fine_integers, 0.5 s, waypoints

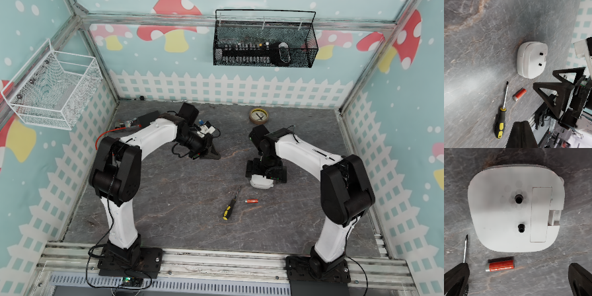R 288 -136 76, -1 -1 -100, -11 -99 1, 94. L 343 44 135, -7 -75 -66, -3 -66 75, 2. Camera -130 19 875, 57 1 -82, 5 -100 2
28834,-13596,7596,31282,-1775,-203,9358,34267,4378,13473,22881,-701,-610,244

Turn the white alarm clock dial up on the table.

29072,-13723,4235,31312,-1641,-149,9377,34256,4377,13483,22867,-703,-613,391
